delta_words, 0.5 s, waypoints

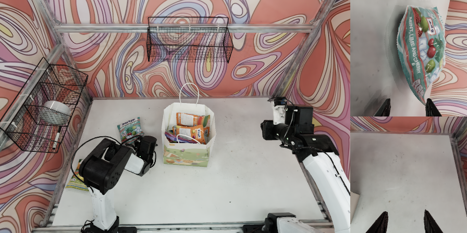R 358 606 457, 0 65 76, 100 -1 1, 39. L -172 848 536, -27 49 83, -14 -87 47, 39. Camera 880, 0 77 64, 100 0 0

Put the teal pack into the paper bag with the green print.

R right 0 open 1 L left 9 down 10 away 30 tipaway 0 close 5
